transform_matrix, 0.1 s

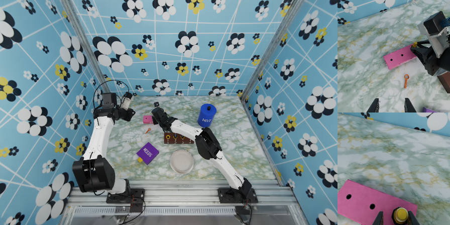R 500 151 85, 78 29 -56, 34 -94 0, 28. L 398 288 247, 64 -31 -71, -43 -90 0, 30. Camera -116 65 884, 62 0 -78, 0 -100 -1
right matrix: 0.523 0.342 0.780 0.500 0.189 -0.940 0.285 0.151 0.831 -0.002 -0.556 0.085; gripper: 0.028
left matrix: 0.640 -0.428 0.638 0.398 -0.300 -0.904 -0.305 0.288 0.707 0.004 -0.707 0.247; gripper: 0.030

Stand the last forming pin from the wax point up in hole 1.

right matrix: 0.524 0.344 0.779 0.504 0.189 -0.939 0.288 0.150 0.830 -0.003 -0.557 0.086
